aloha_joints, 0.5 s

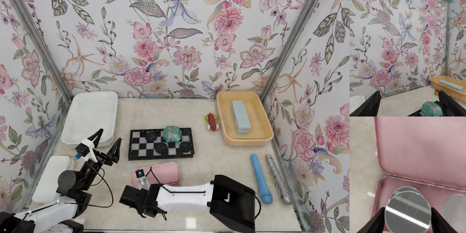R joints 76 105 66 -34 22 48, 157 50 44, 44 16 -88, 39 -92 3, 63. L joints -17 64 9 78 9 -5, 292 182 277, 82 -43 37, -47 -88 1, 82. Camera -128 -48 898, 64 -1 -77, 0 -100 1
[-0.304, 1.123, 0.151, 1.361, 0.164, -0.085, 0.87, 1.319, 1.841, 1.158, -0.597, 0.392, 0.841, 0.67]

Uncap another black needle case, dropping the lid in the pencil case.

[-0.599, 1.094, 0.145, 1.332, -0.022, -0.005, 0.88, 1.025, 1.463, 1.294, -0.923, 0.171, 0.289, 0.51]
